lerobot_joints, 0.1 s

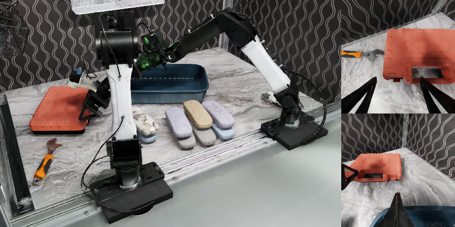R joints 39 134 96 13 -21 -10, 461 147 119, 42 81 -40, 89 -46 -1, 0. L joints -20 97 55 -39 -46 -80, 324 319 84, 32 64 -69, 89 -45 0, 94. Camera -608 517 667, 73 -41 -55, -48 -87 1
{"right_j1.pos": 39.1, "right_j2.pos": 134.0, "right_j3.pos": 95.8, "right_j4.pos": 13.2, "right_j5.pos": -21.4, "right_j6.pos": -9.8, "right_grip.pos": 0, "left_j1.pos": -19.9, "left_j2.pos": 97.4, "left_j3.pos": 54.9, "left_j4.pos": -39.4, "left_j5.pos": -45.6, "left_j6.pos": -79.8, "left_grip.pos": 100}

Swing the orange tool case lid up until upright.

{"right_j1.pos": 39.1, "right_j2.pos": 134.0, "right_j3.pos": 95.8, "right_j4.pos": 13.2, "right_j5.pos": -21.4, "right_j6.pos": -9.8, "right_grip.pos": 0, "left_j1.pos": -17.1, "left_j2.pos": 100.8, "left_j3.pos": 50.2, "left_j4.pos": -28.5, "left_j5.pos": -44.9, "left_j6.pos": -75.0, "left_grip.pos": 100}
